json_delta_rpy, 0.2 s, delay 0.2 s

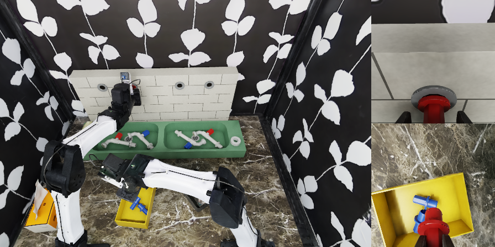R 184 128 167, 23 30 -93, 94 -33 12, 18. L 600 164 293, 97 3 -23, 3 -100 0, 44. Camera -143 -71 889, 67 -1 -74, -1 -100 0

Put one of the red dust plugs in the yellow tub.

{"right": {"position": {"x": -5.4, "y": 1.9, "z": -16.1}, "rotation": {"roll": -3.6, "pitch": 3.6, "yaw": 4.2}, "grip": 0.00}}
